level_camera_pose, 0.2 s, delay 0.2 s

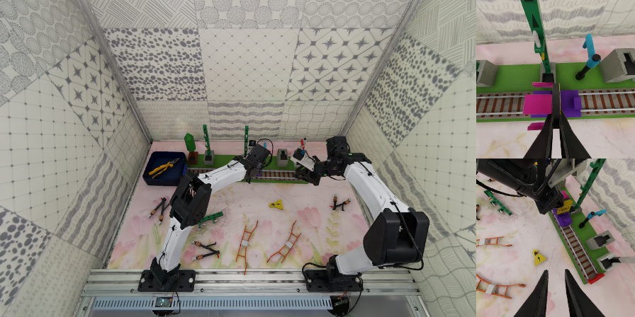R 243 668 483, -60 72 35, 43 -8 90, 26. L 59 756 599, 3 71 70, 100 2 -6, 10. Camera 878, 0 76 64, 100 0 0
R561667371440572535543492590026 L515689400503571570600502494010

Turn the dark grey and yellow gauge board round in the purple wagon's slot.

L514690399503571571600502494000
